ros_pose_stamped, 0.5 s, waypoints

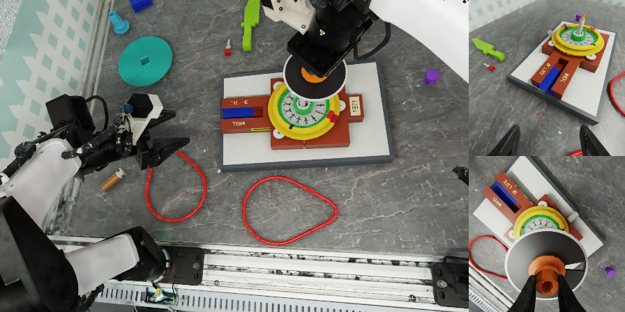R 316 -7 220, 15 18 -97, 76 -65 0, 22. L 254 259 110, 47 -74 -47, -85 -53 -2, 58. Camera -1 3 712, 31 21 -93, 7 -98 -20
right_pose: {position: {x: 0.3162, y: -0.0075, z: 0.2202}, orientation: {x: -0.901, y: -0.418, z: -0.105, w: 0.051}}
right_gripper: {position: 0.0218}
left_pose: {position: {x: 0.2542, y: 0.2591, z: 0.1095}, orientation: {x: 0.747, y: -0.422, z: 0.453, w: 0.242}}
left_gripper: {position: 0.0580}

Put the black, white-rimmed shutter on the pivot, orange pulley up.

right_pose: {position: {x: 0.3138, y: 0.0107, z: 0.1964}, orientation: {x: -0.900, y: -0.426, z: -0.082, w: 0.037}}
right_gripper: {position: 0.0000}
left_pose: {position: {x: 0.2543, y: 0.2590, z: 0.1096}, orientation: {x: 0.746, y: -0.422, z: 0.454, w: 0.243}}
left_gripper: {position: 0.0586}
